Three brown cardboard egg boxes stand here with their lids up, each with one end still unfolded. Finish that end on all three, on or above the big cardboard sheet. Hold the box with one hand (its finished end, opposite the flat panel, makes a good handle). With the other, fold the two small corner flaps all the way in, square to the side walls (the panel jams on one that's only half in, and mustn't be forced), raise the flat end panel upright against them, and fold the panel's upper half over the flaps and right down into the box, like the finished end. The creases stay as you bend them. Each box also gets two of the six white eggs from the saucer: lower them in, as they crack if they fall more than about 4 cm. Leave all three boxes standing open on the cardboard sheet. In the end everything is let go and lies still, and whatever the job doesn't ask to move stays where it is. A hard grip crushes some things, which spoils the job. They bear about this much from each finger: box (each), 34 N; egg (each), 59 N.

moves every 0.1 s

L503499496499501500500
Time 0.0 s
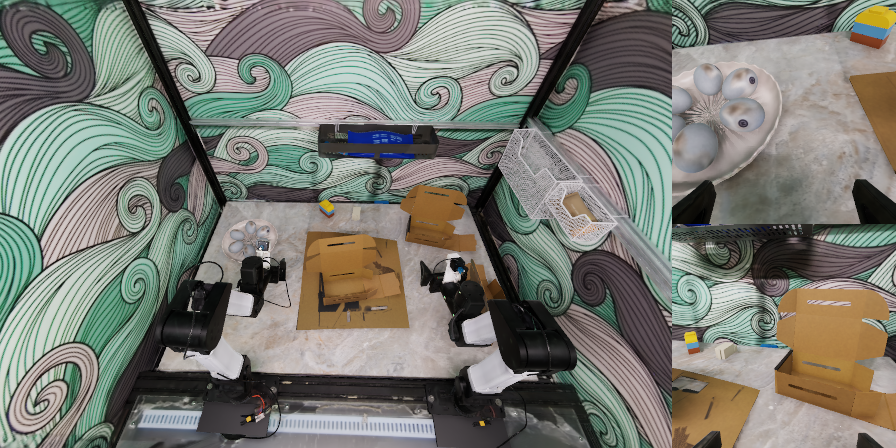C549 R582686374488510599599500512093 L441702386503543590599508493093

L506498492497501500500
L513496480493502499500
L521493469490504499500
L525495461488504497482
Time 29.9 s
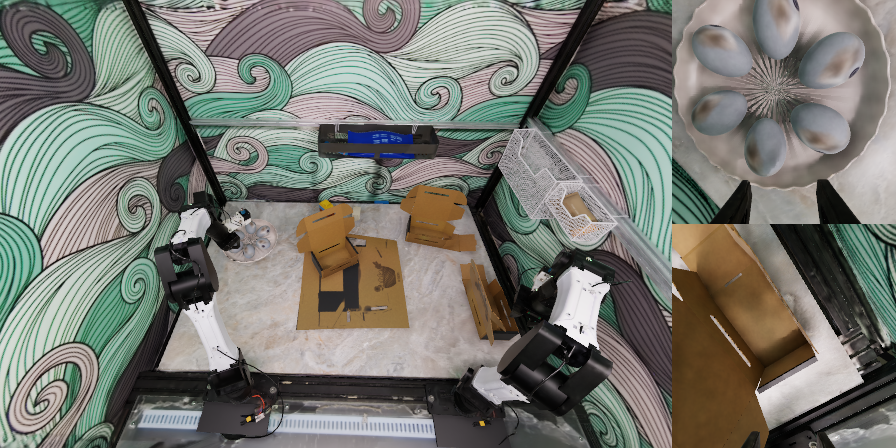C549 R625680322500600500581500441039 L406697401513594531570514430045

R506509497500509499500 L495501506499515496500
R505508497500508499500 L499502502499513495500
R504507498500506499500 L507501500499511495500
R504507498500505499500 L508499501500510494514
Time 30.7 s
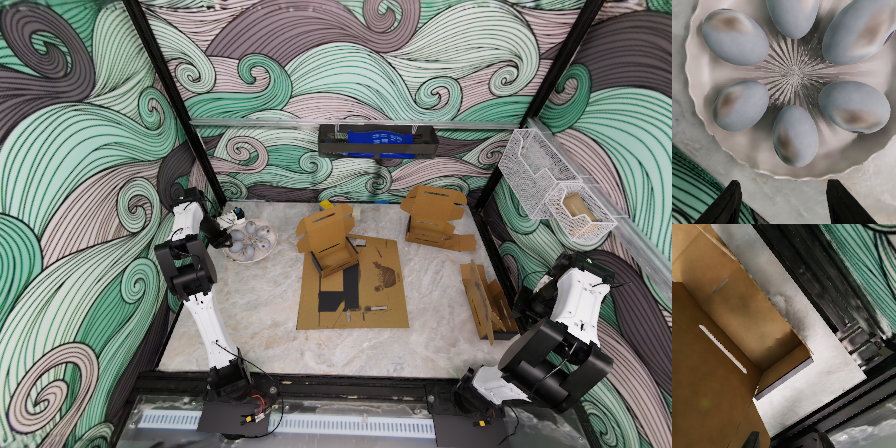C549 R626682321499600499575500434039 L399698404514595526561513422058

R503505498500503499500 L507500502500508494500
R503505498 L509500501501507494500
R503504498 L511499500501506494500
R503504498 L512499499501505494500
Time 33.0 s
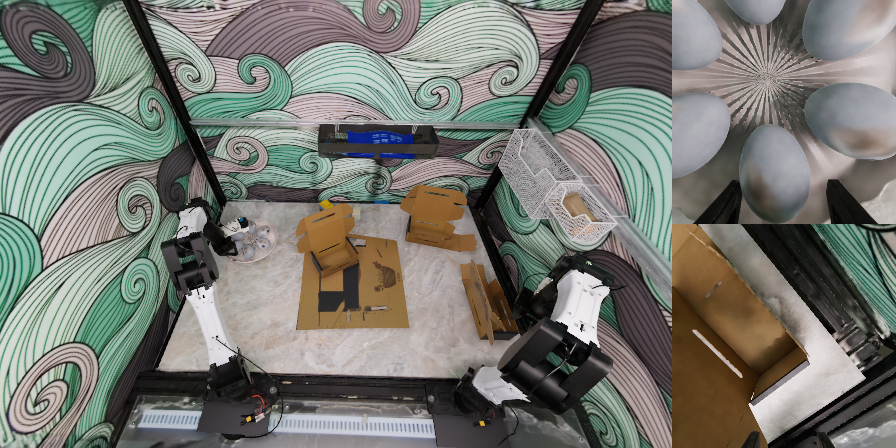C549 R627683321500600500574499432039 L402712403525595516556500417058

L505506510501502501500
L505502509
L505501508501501501478
L504500507501501501478
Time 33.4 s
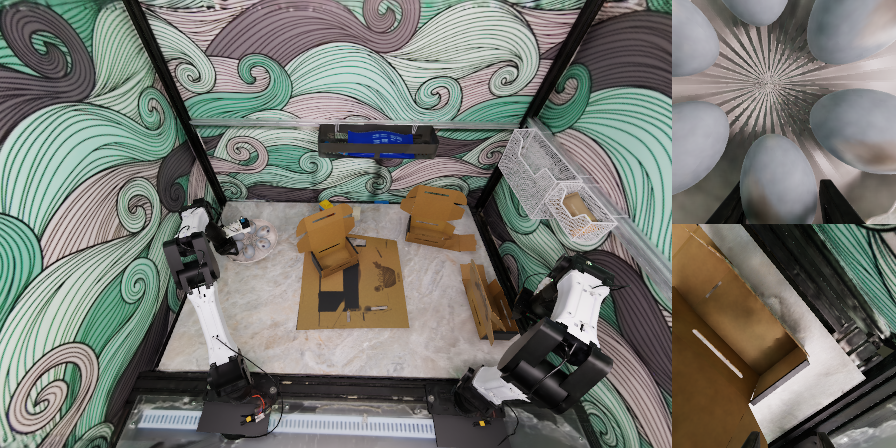C549 R627683321500600500574499432039 L402713404525595516555500417045

L503499507501501501488
L504499505500501501495
L504499505500501501495
L504499505500501501495
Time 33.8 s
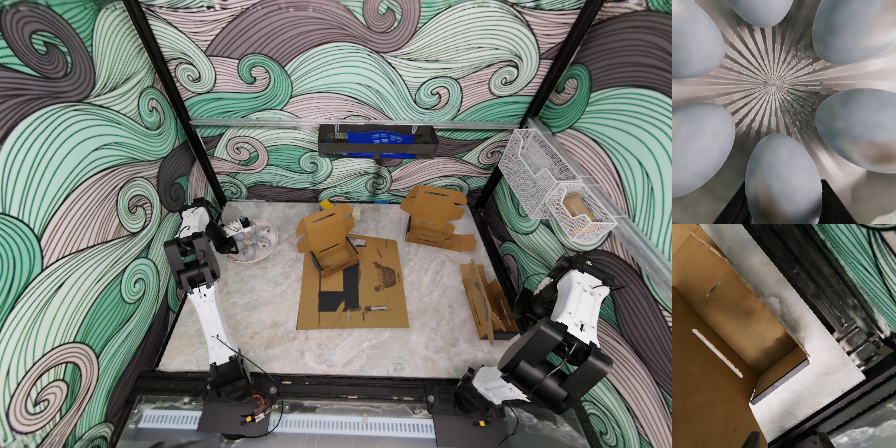C549 R627683321500600499574499432039 L402713405525596516555500416042

R500502500500502500500 L503496503501500501505
R500503500500505500500 L501493501
R499508500500512500500 L499483500503499501500
R500511501500518499500 L497473499505499502500
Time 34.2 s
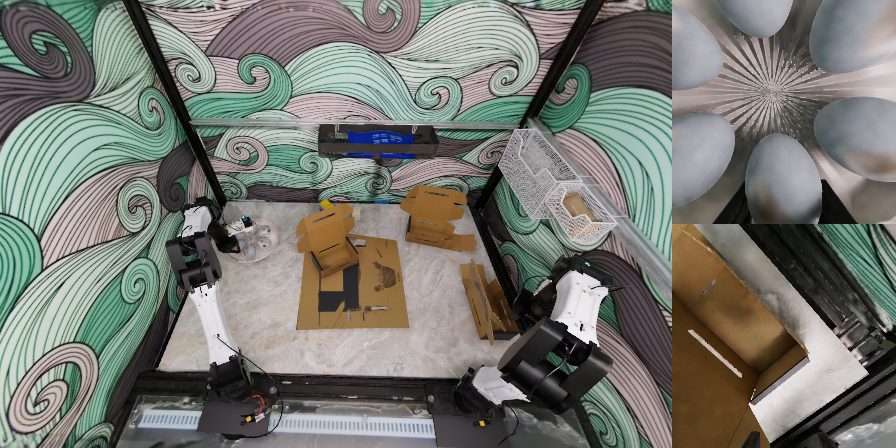C549 R627684320499600498571499430039 L404713406525596516554501416042

R501514502501523499500 L499461497508500503500
R502515504502527498500 L501449494511501504500
R503515504502528497500 L512444489514505505500
R503515505502528497500 L522446487516509506500
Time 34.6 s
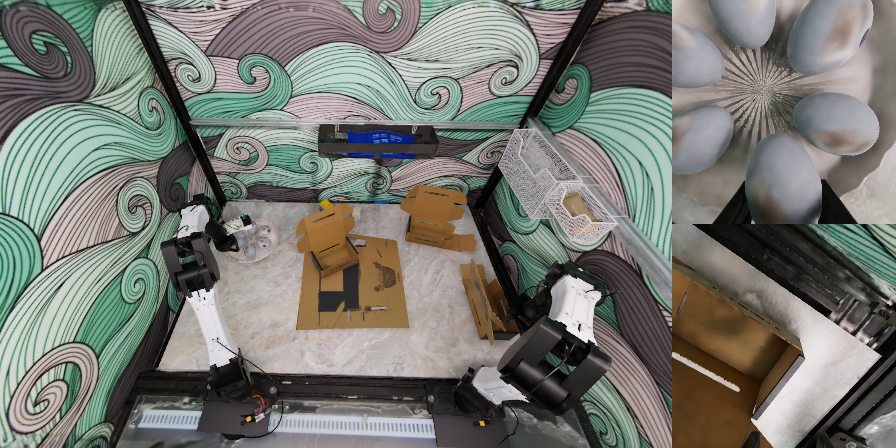C549 R626690319498600497550498413039 L406705402523595520552506415042

R504510506502522497500 L521460491513509505500
R505508506502520497500 L525471491512511505500
R505508506502519497500 L527480490512512504500
R503510505502519498500 L532483482511514504500
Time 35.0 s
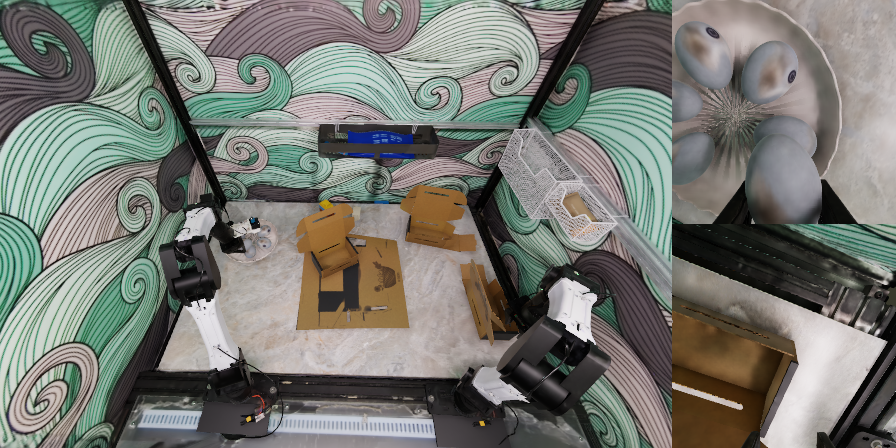C549 R626693319498600497531498405039 L416701396523595523542512410042

R503508504502515498500 L524479489511511504500
R503508504502515498500 L524475493514512504500
R503508505502516498500 L526476492514512504500
R503509505502517498500 L532480484513514504500
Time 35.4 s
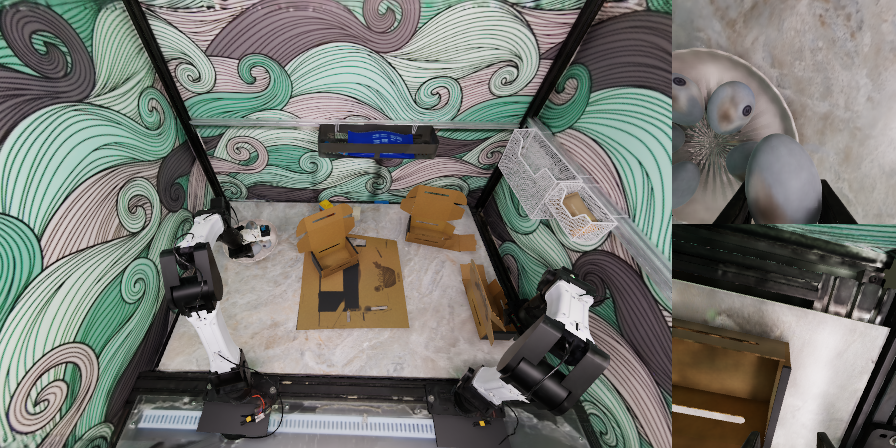C549 R626696319498600497517498401039 L426698391524594525529518406042

R503507505502514498500 L528480489512512503500
R503509505502513498500 L527480490512513503500
R502510505501513498500 L527480489513513503500
R502513504501513499500 L533482484513514503500
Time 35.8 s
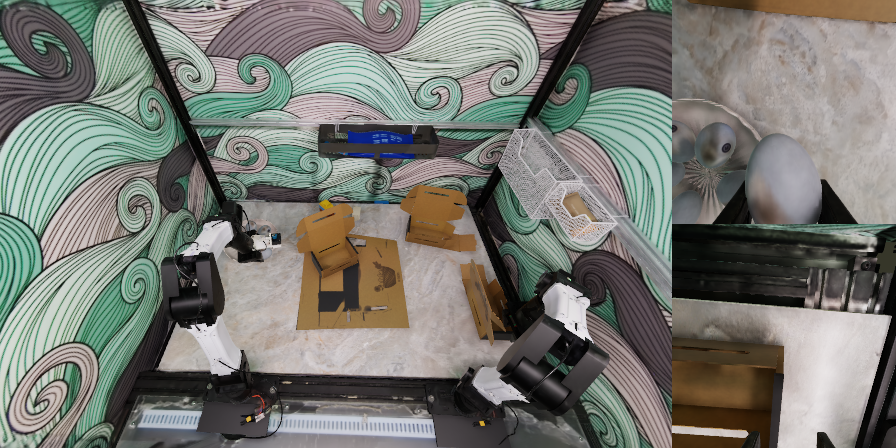C549 R625699318499600497503498400039 L437696385526593527515524404042

R502510505501510498500 L528482487511512503500
R502512505501507498500 L527479490511512503500
R502514505501505499500 L527479491512512503500
R501516505501503499500 L531480486511514503500
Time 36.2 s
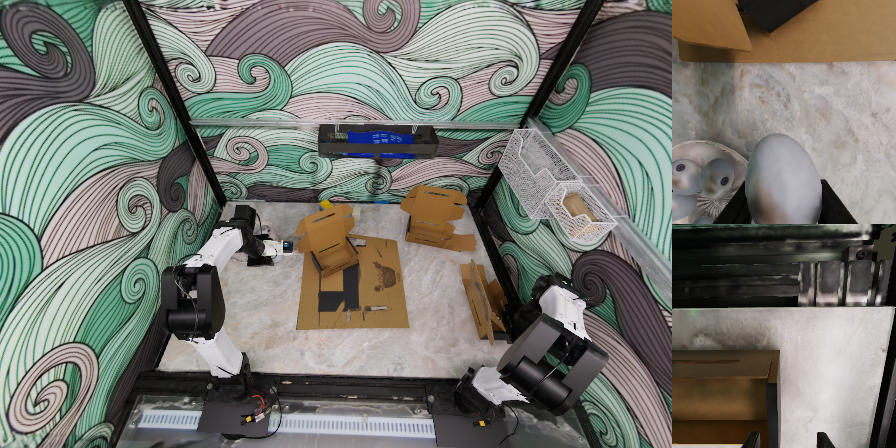C549 R625702318499600498495498400039 L448694380528592528501529404042

R502512505 L524482489510511503500
R502512506 L524480492510512503500
R502512506 L525480491509513503500
R501514505 L529479489509514503500
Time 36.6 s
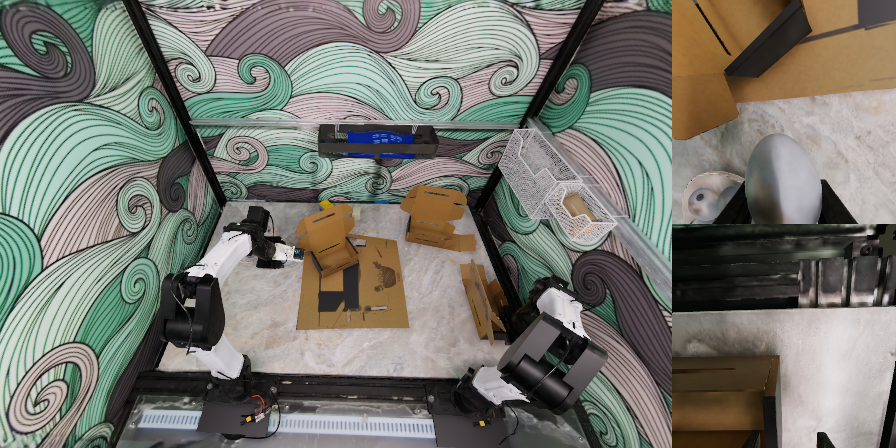C549 R625705318499600498494498400039 L458690376531591529486534407042

R500512505 L536480493509517504500
R501510505 L537483498509518505500
R501508506 L530485503508515505500
R501506505500500500474 L528490515509515505500
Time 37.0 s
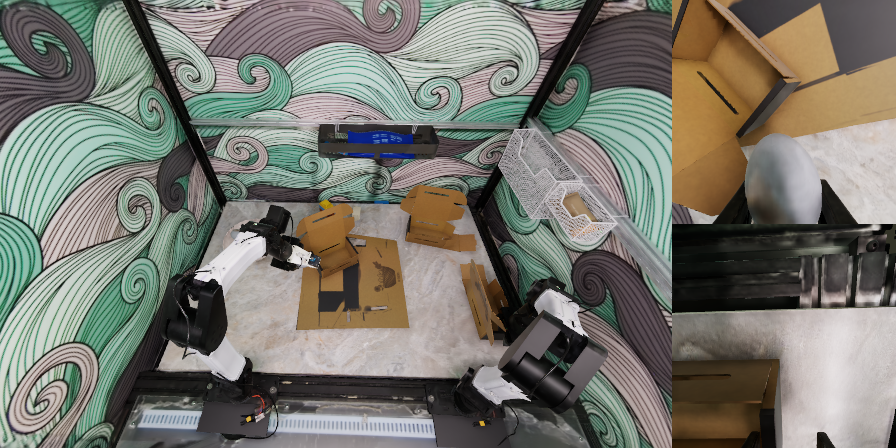C549 R625707318500600499494499400034 L472687374534590527467538414042

R501505504500500500474 L527497523508514506500
R500504504500500500485 L527502526508514506500
R500504503 L530502529509515506500
R500504503 L529500531510515506500
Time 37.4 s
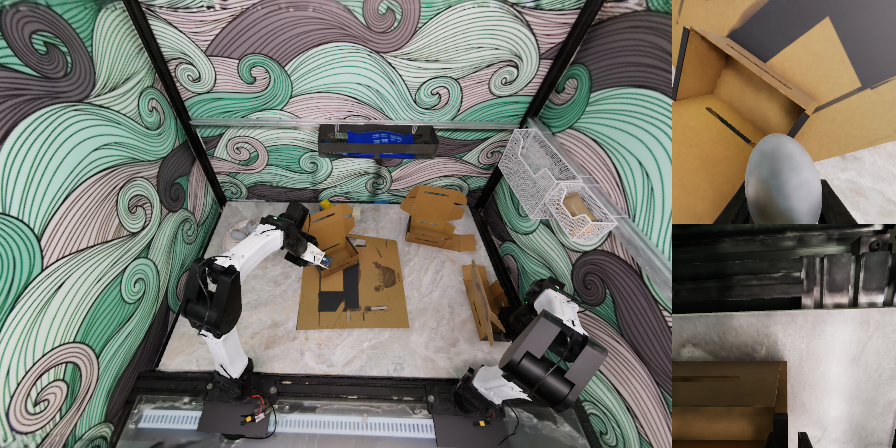C549 R625708319500600499493499400014 L481690379532592524453537420042

R500503503 L531499535511516505500
R500502502 L520496527510511504500
R500501501500499500492 L519498526509511504500
R500500500500500500492 L519499525509511504500
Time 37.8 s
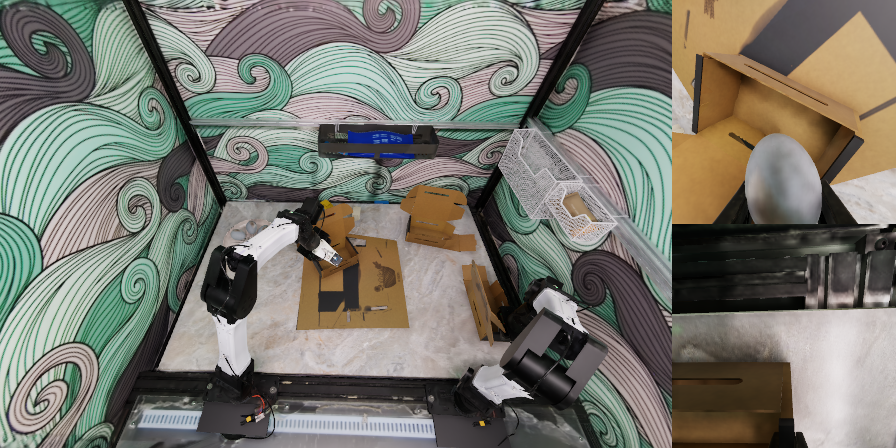C549 R625708320500600499494499400007 L491693387532592524439539431042

L522500528509512504500
L518501521507510504500
L513500518506509503500
L509498515505507503500
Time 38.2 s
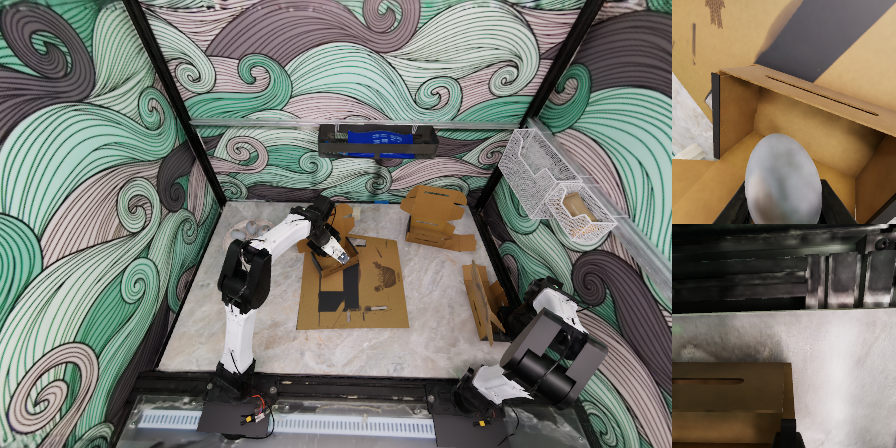C549 R625708320500600499494499400006 L498696393531592524431539440042

R500500500500500500506 L507498514504506503500
L505499511504504503500
L504499509503504502500
L503498508503503502500
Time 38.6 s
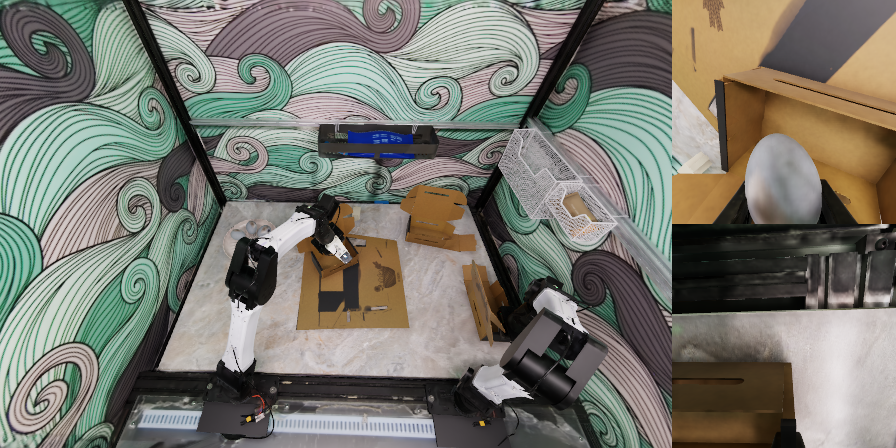C549 R625708320500600499494499400006 L501698395531592523427538444042

L502498508503502502500
L501499508503502502500
L501500506
L499498506
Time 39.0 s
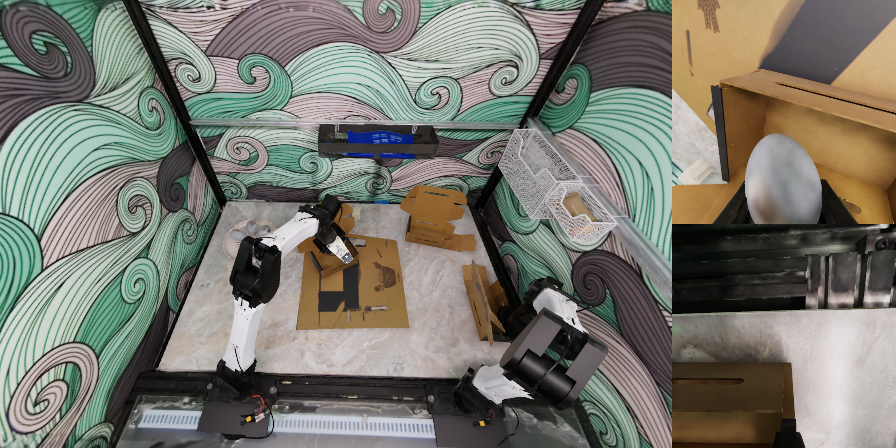C549 R625708320500600499494499400006 L502700396530593522425537446042

L498496506
L498493506
L498493506
L498493506
L498493506
L498493505
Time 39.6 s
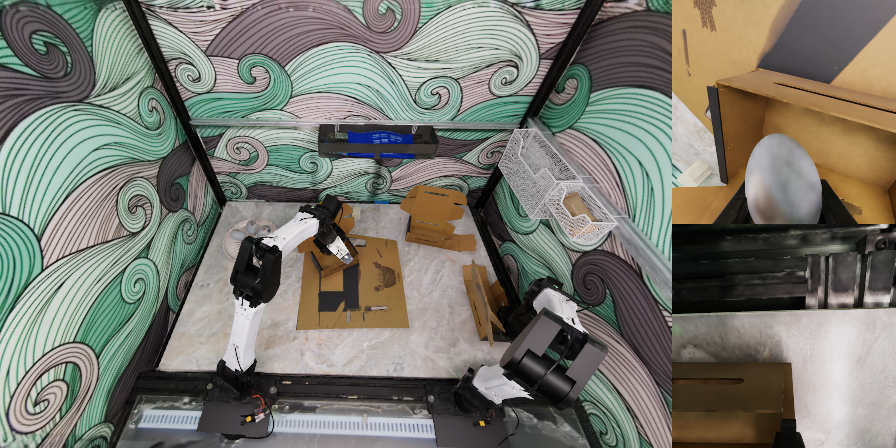C549 R625708320500600499494499400006 L502700396529593523424537446042

L499494505
L499495504
L499495503
L499496502
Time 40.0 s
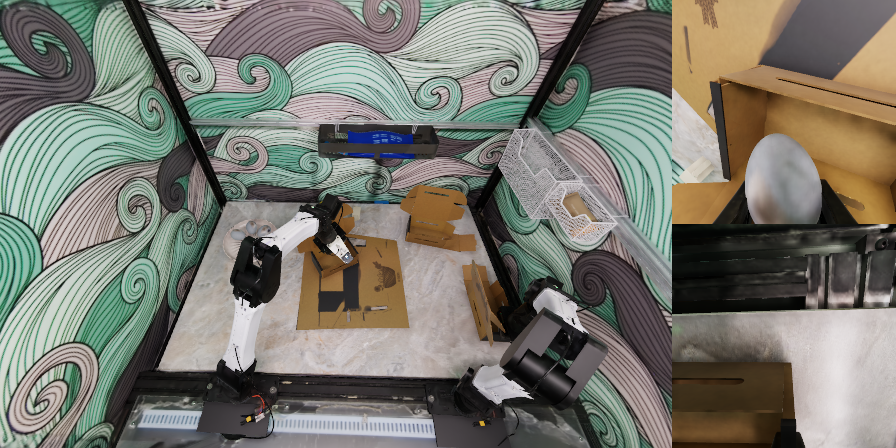C549 R625708320500600499494499400006 L502700397529593524424537446042

L500497501
L500497501
L501497500
L500497500
L500498500
L500498500
L500498499
L500498499
L500498499
L500498499
L500498499
L499498500
L499498499
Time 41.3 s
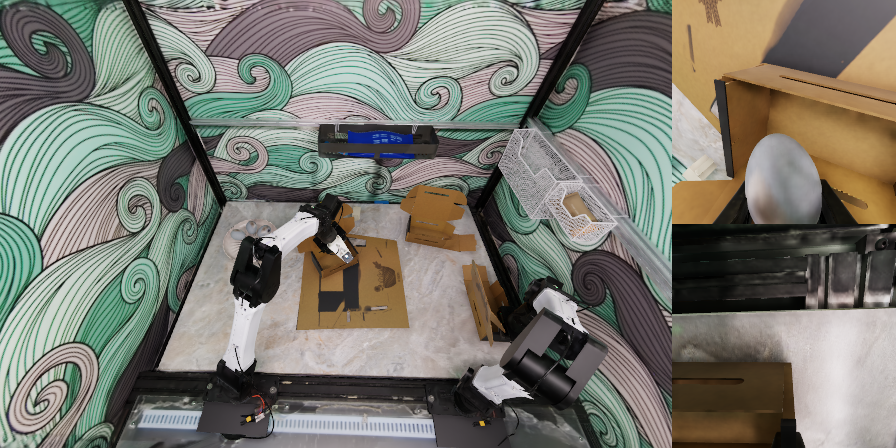C549 R625708320500600499494499400006 L502699397529592525424538447042

hold
hold
hold
L500503499
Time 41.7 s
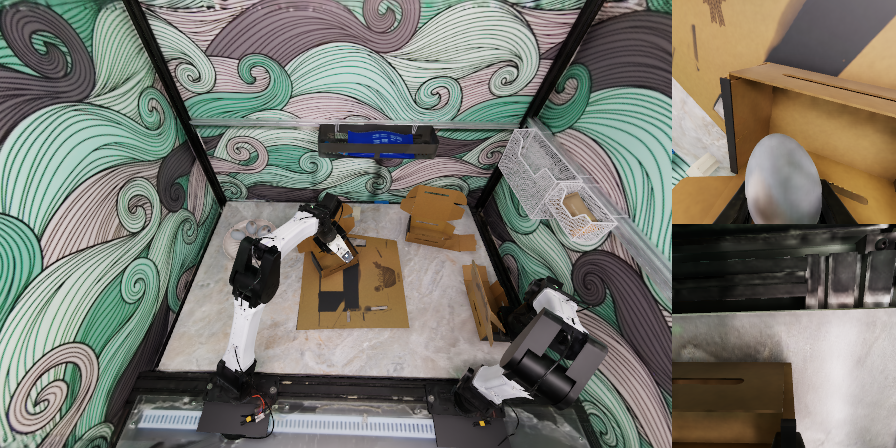C549 R625708320500600499494499400006 L502698397530592525424539447042

L500503499
L500502499
L499503499
R500497500 L501506499498500501500
R500493500 L503508499
R499484501500499500500 L507516499497502501500
R498475501500497500500 L510525499495502502500
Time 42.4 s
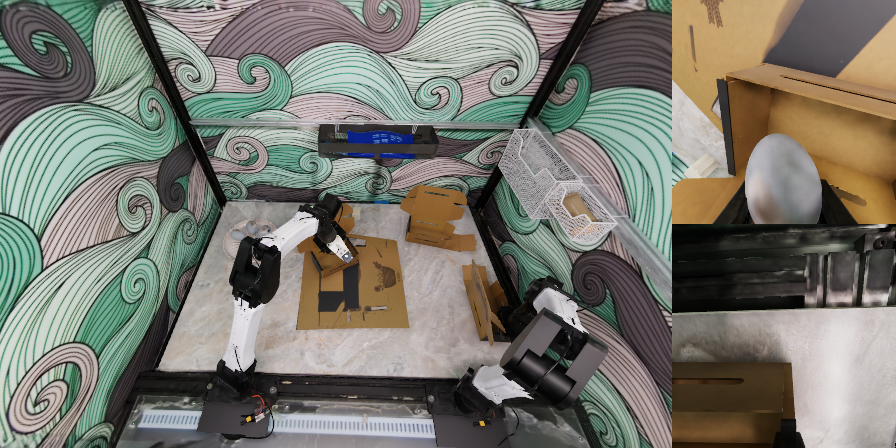C549 R625708319499600498494498400006 L502699397530592525424538447042

R493468506500493500500 L512533499494503503500
R489465511501489499500 L515539499493503503500
R480470515501482499500 L512535498494502503500
R475477516501478500500 L509526499495502502500
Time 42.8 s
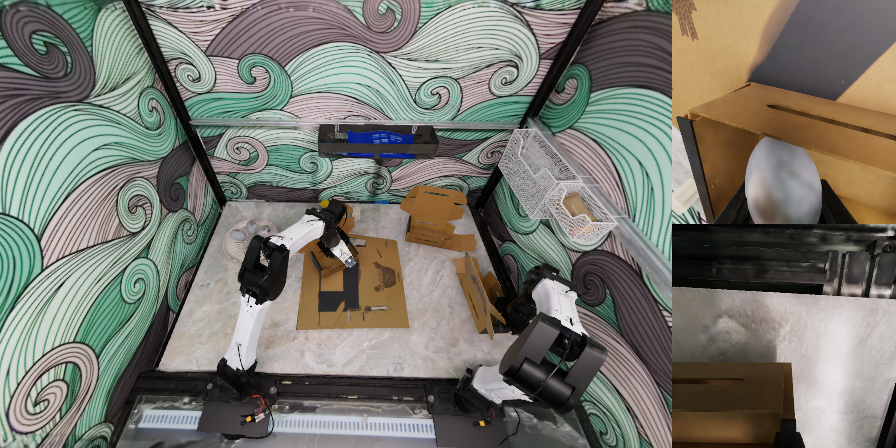C549 R621700324499600498506498400006 L505707397527594519422534447042

R472482518501474500500 L506516501497501501500
R473483520501473500500 L505511502
R473483523502472500500 L504511501498501501514
R473483524502472500500 L504512500497501501509
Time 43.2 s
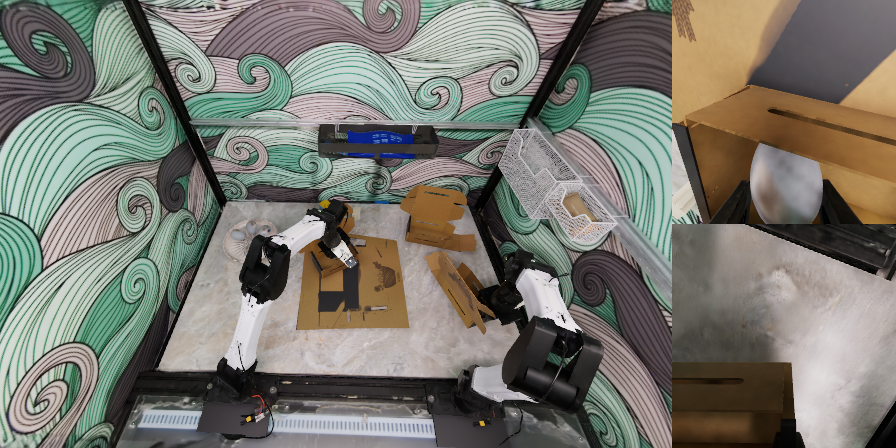C549 R611696330500600498533498406006 L505707397528594520422534447049

R472486524501472500500 L503510499
R472487524501472501500 L501510496497500501500
R473487524501472501500 L498503492498500501500
R473486524501472501500 L496495490499500500500
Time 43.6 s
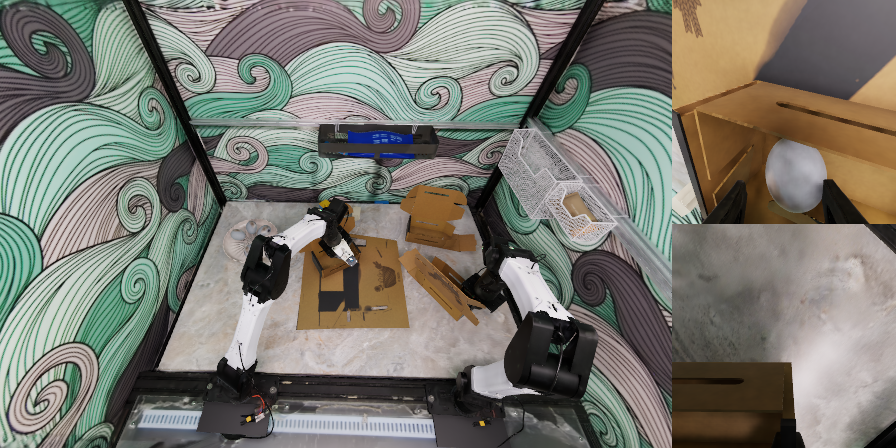C549 R602694338500600498559498419006 L506707398528594520422534447051

R475487522501471501500 L493482485501500499500
R477489519501471501500 L490466483504500498500
R484491513501472501500 L484455482506498499500
R489492510501472501500 L478453482508496500500
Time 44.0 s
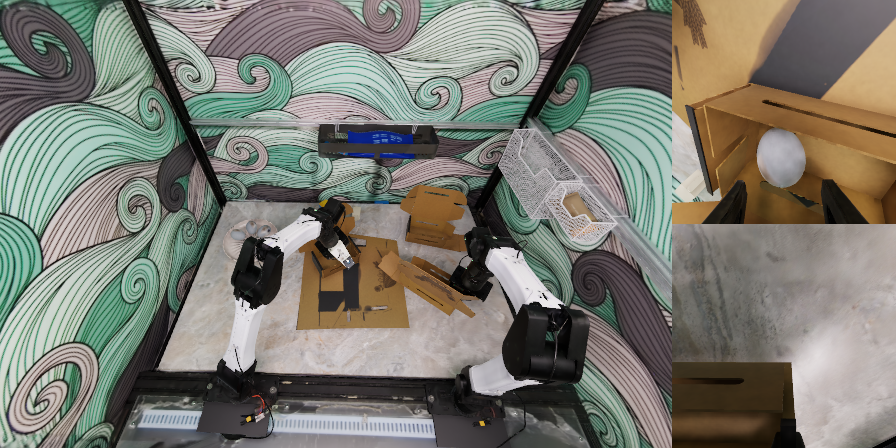C549 R595692343501600498579498438006 L503700393529593522423536448051

R494492507501478501500 L478469484505495501500
R496493506501479502500 L470483482503493504500
R496493505501479502500 L465492481502491507500
R496494505501478502500 L458493477501489508500
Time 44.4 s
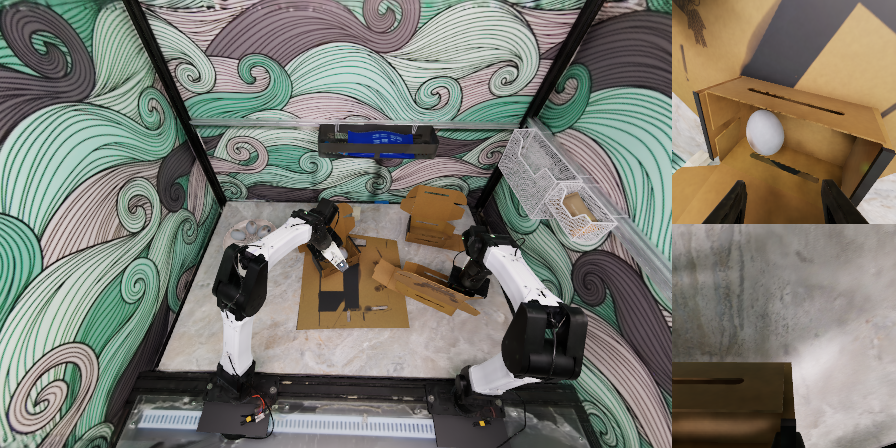C549 R594692344501600497589498454006 L496694386525593526423535447051

R496494505502478501500 L454488479502487508500
R496494506502478501500 L452486480503486508500
R496494506502478501500 L450489478502486509500
R497494506502483502500 L460495481501488508500
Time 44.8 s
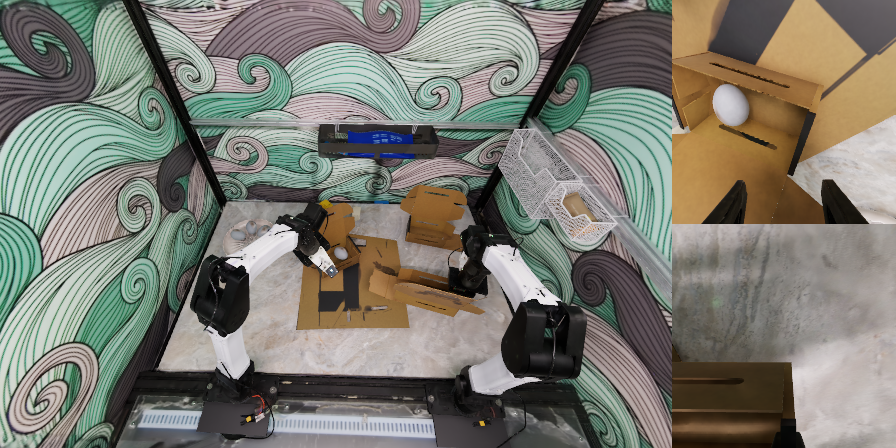C549 R593692344501600498596499471006 L484689380516594531426533441051

R497494506502482502500 L458497483500488507500
R497493506502481502500 L454498485500486506500
R496493507502479501500 L449498484500485506500
R496493507502478501500 L447498491500485503500
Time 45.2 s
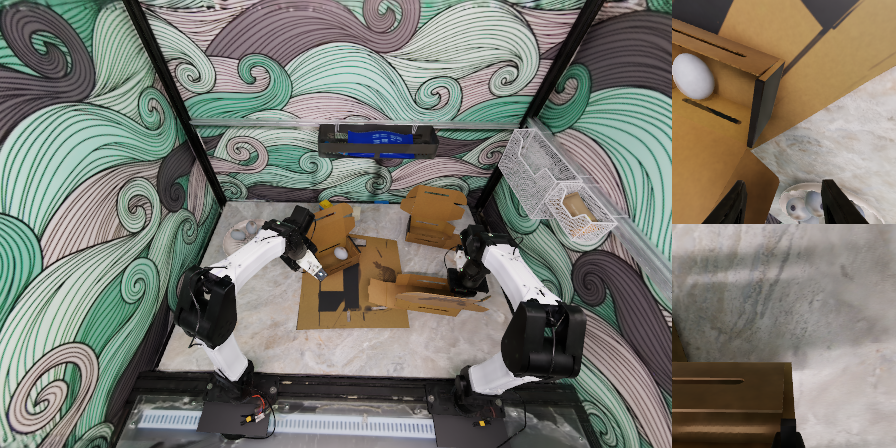C549 R593692345501600498599499487006 L472688376509594534431530434051

R496494506501477501500 L448499498500485500500
R497494505501478502500 L451502502499486498500
R497494505501478502500 L455506508499487495500
R496494505501478502500 L461506514500490492500
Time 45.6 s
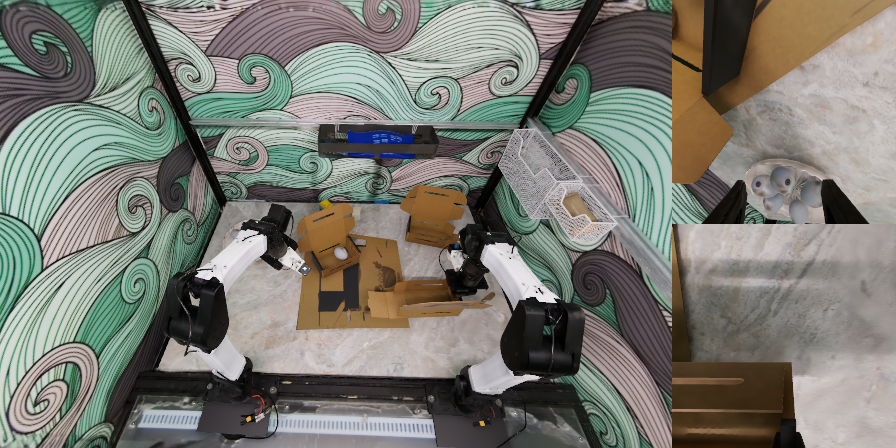C549 R592692345501600498600499506006 L457688379505594535443531424051

R496494505501478501500 L463506519501490490500
R496494505501482501500 L474507515501494492500
R495494505501482501500 L478510518499494493500
R495494506501481501500 L479512523497494494500
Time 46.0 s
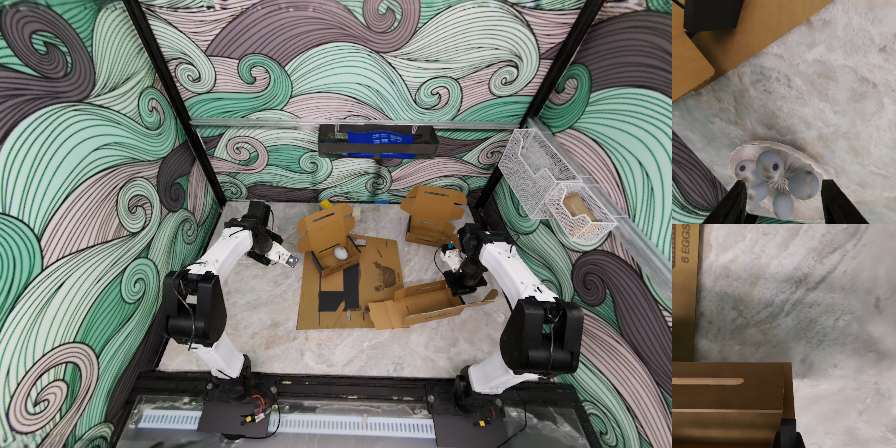C549 R591692346501600498598500522006 L447690384508593536453535419051

R495495506501480502500 L473511530497492493500
R496495505501484501500 L477508523498494495500
R492496507501483501500 L480509522495494498500
R488497510502482501500 L483510525493495500500
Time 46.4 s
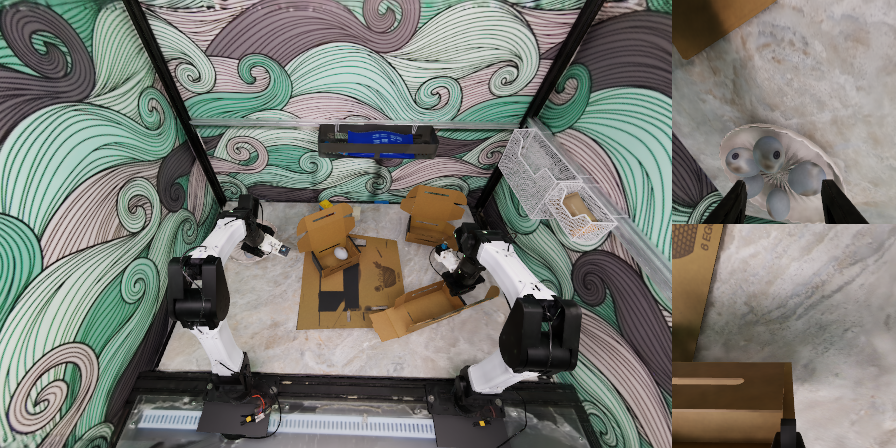C549 R590692347501600498593500536006 L439692394509593535460535415051

R485498513502479502500 L479514532490493501500
R489497511502484502500 L482515518491494501500
R482498517502482502500 L480517514488492503500
R473500522503478502500 L479517515486492505500
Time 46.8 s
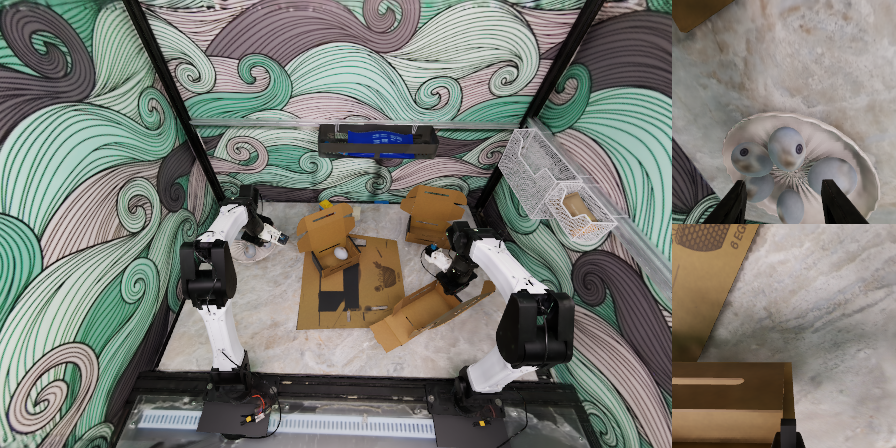C549 R585693349501600497586501551006 L435694405507595530463530412051

R475500520503481502500 L482514514488492505500
R472502522503479502500 L483516505488492504508
R470502524502478502500 L485515493487493504508
R475500523503481502500 L487510494490494503505
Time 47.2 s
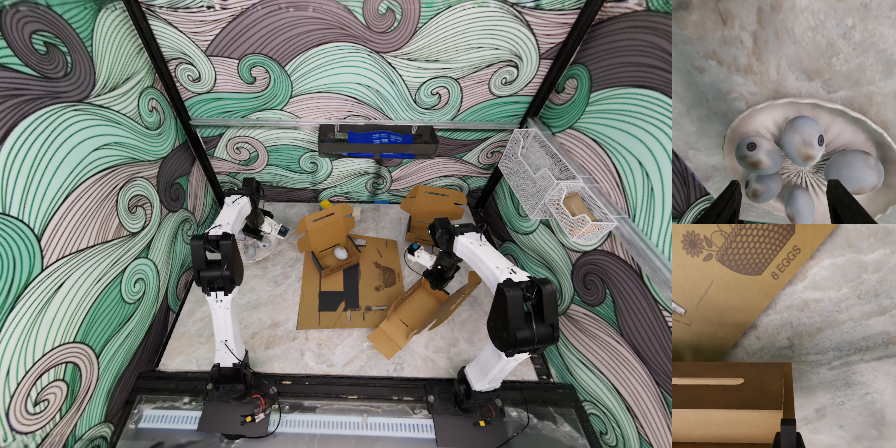C549 R576695355501600497573501568006 L433696411502597525465524410058

R471502523502479502500 L489510493492495502500
R470502523502478502500 L491510488493495502500
R475500520502481502500 L492510490494496501500
R471502520502479502500 L492509492495496501500
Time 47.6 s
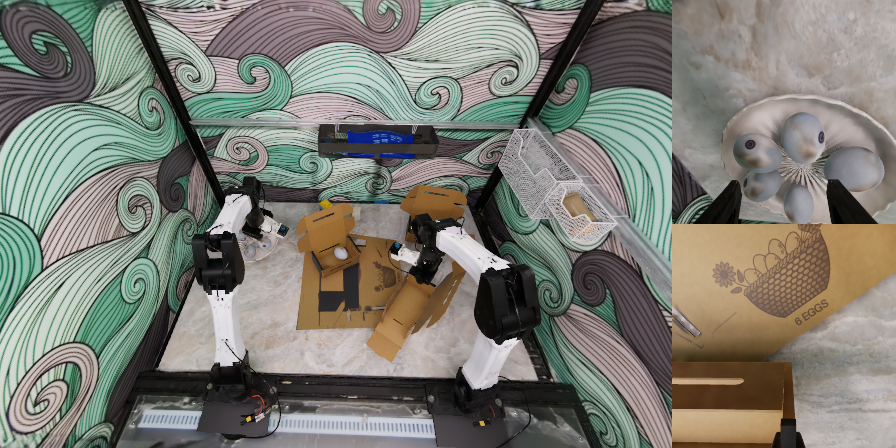C549 R568698360501600498559501581006 L432696411501597523466522409058

R470503521501477503500 L492509492495496501500
R475501520501481503500 L493509493495497501500
R471503520501479502500 L496507495496498501500
R471503518500478502500 L498504497
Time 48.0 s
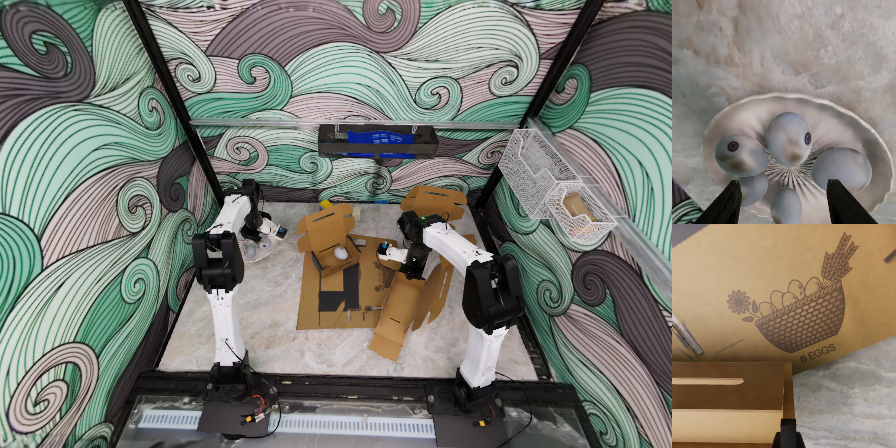C549 R560700366501600498543501590006 L430699409500598518468517407058

R473501516501480502500
R476503513500481502500 L500497502
R481503510499484502500 L501497502
R481503512500485502500 L501497502
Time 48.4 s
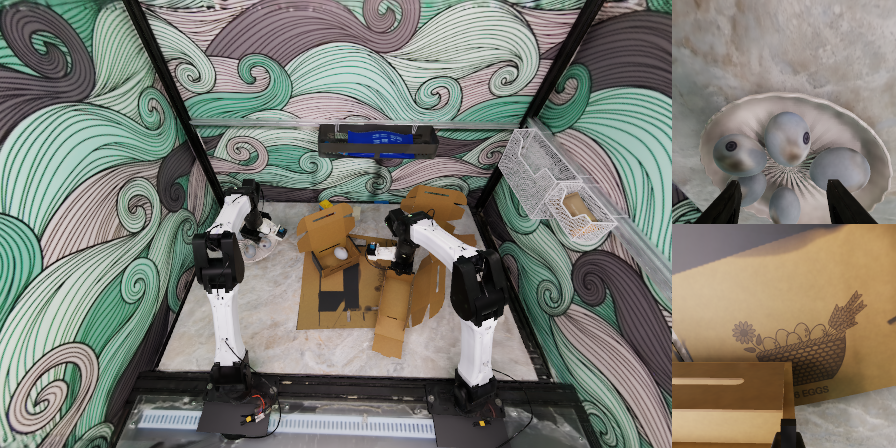C549 R553702371501600499527500596006 L430699409499598518468517407058

R485502508499488502500
R488503505499490502500
R490503505499492502500
R491504504499493502500
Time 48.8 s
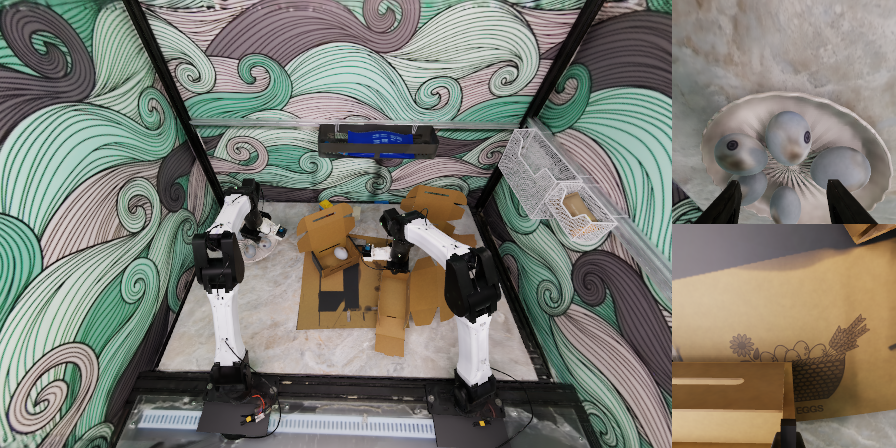C549 R550704372501600499520501598006 L430698409499598518468517407058

R491503504499494502500
R492504504500495502500
R493504504500496502500
R494504503500497502500
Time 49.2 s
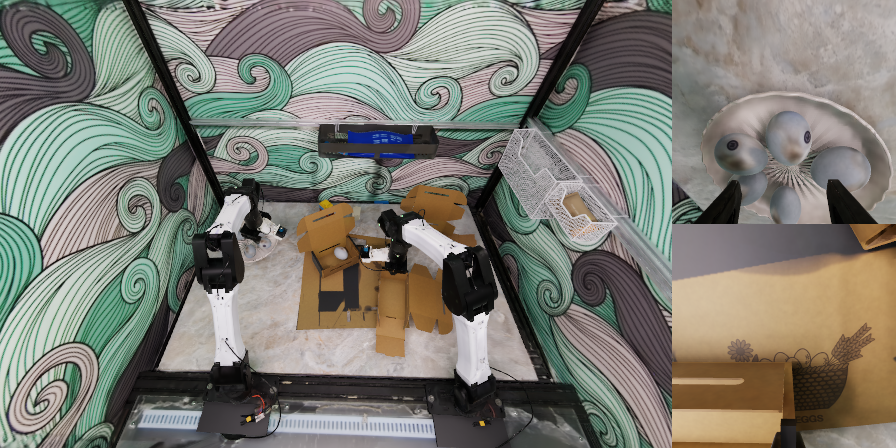C549 R549705373501600499517501598006 L430698409499598518468517407058

R495504502500497502500
R495505501500497502500
R496505500499497502500
R497504499499497501500
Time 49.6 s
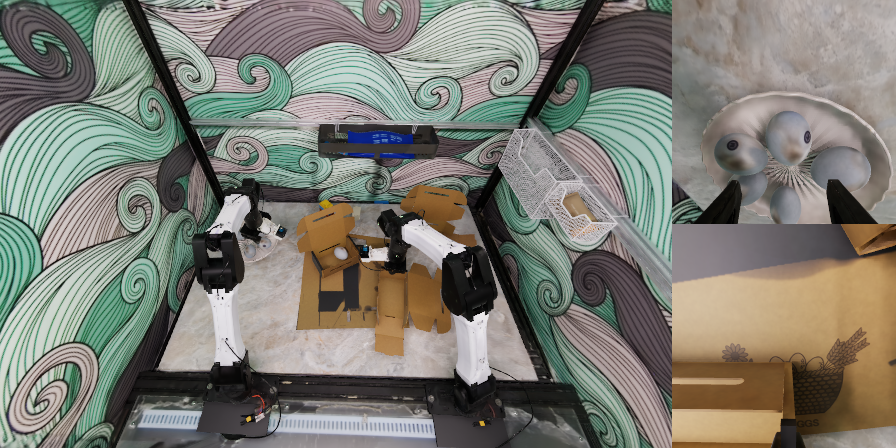C549 R549706374500600500517500599006 L430698409499598518468517407058

R497503498498497501500
R497503498498498501500
R497504498498498501500
R497503498
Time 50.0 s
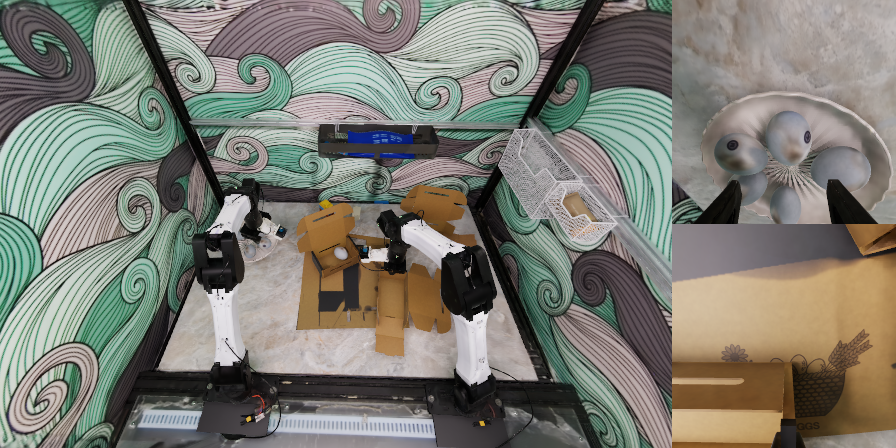C549 R549707374500600499516501599006 L430698409499598518468517407058

R498501498
R498499499
hold
hold
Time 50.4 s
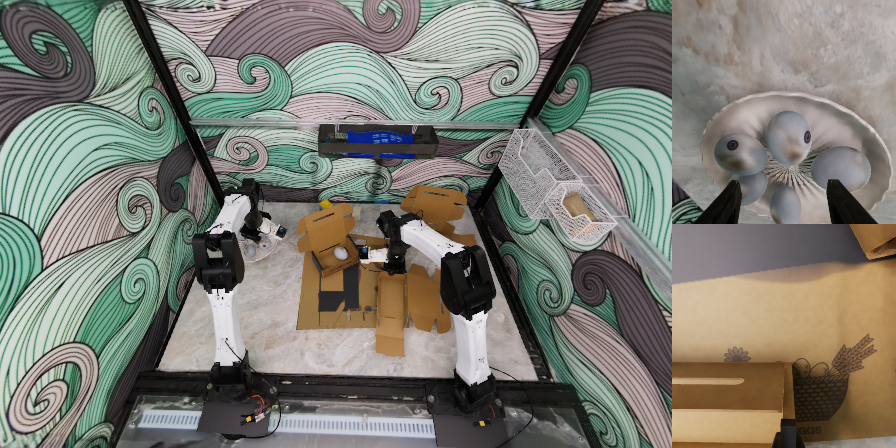C549 R548707373499600499515501599006 L430698409499598518468517407058

hold
hold
hold
R500499500500500500540 L500504500
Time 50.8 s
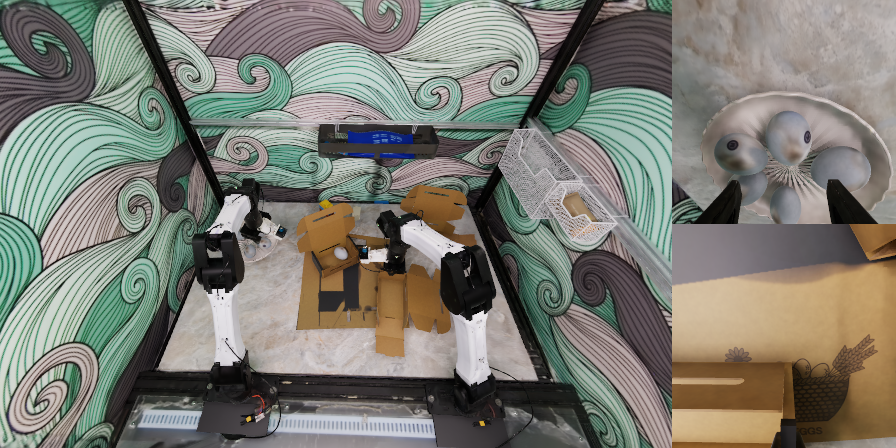C549 R548707373499600498515502599014 L430698409499598518468517407058

R500499500500500500540 L500508500499500500500
R500499500500500500523 L500518500497500499500
L500527500495500499500
R500496502502500501500 L500535501494500499500
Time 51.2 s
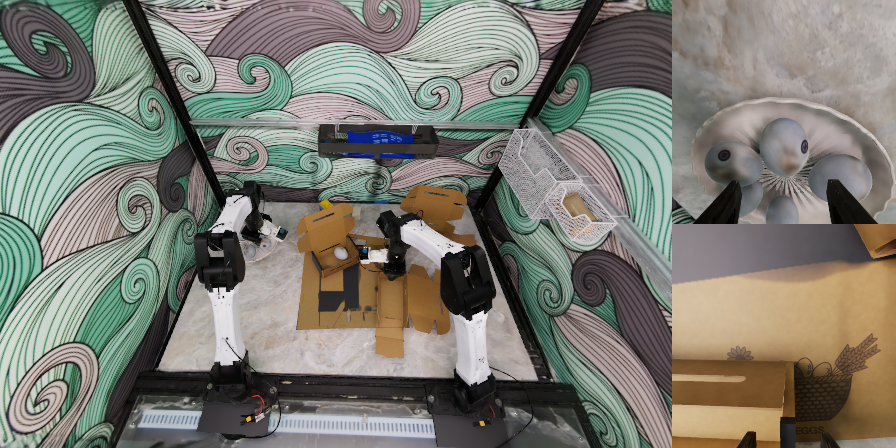C549 R548707373500600498515502599045 L430701409500599516468515406058

R500492502 L500535502494500499500
R500483502505500502500 L500527504496500499500
R501474501507501504500 L500519505
R507465499508504507500 L500510505
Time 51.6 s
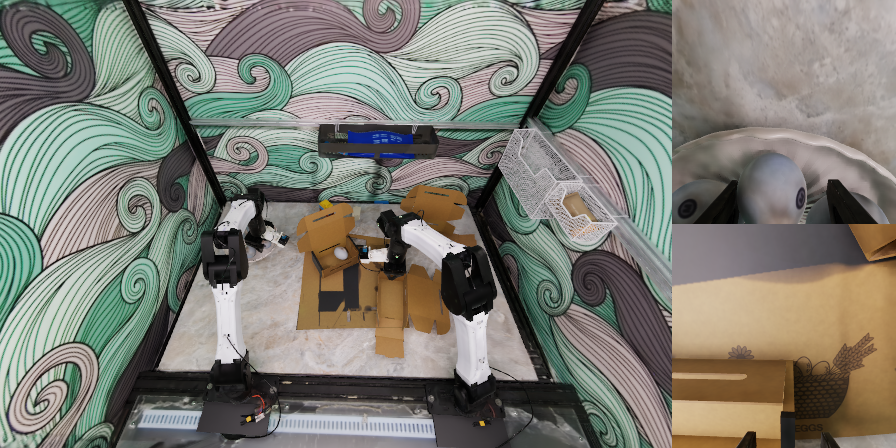C549 R548706373499600498515502599045 L430712408500600508468508405058

R514460495507507509500 L500506504501500500500
R524468490503512512500 L500505503
R534479487498517514500 L500505502
R539490482493520515510 L500505502500500500477
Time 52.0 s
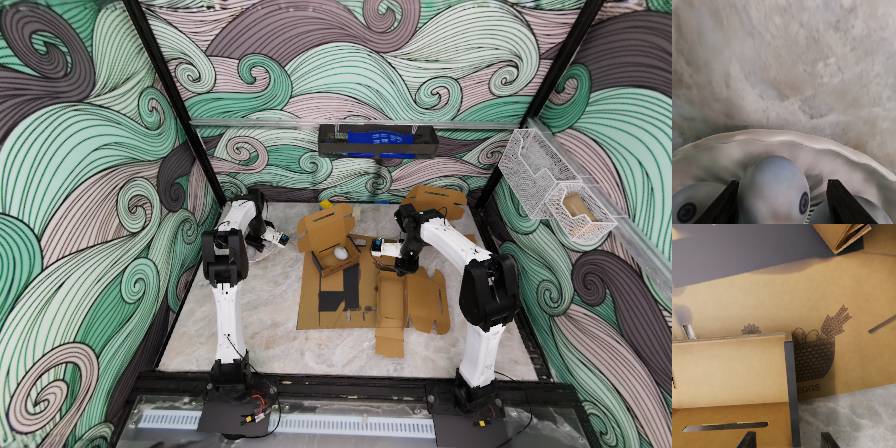C549 R556696370488599502525501597047 L430712409500600509468508405054

R538493480491521516510 L500503503500500500477
R533492479491521517506 L500503501500500500488
R530490479491521518500 L500504500499500500495
R524490480492521519500 L500501500500500500495
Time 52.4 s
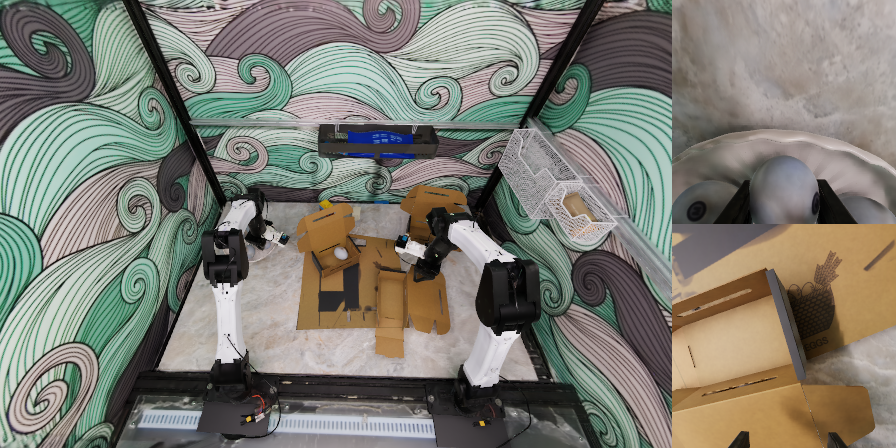C549 R569696365473596497545516588054 L430712410500600509468509406042

R520490482492521519500 L500497500501500500495
R514491483491521519515 L500488500503500500505
R510490485491521519515 L500479500505500500500
R508491485491522519508 L501467497508501500500
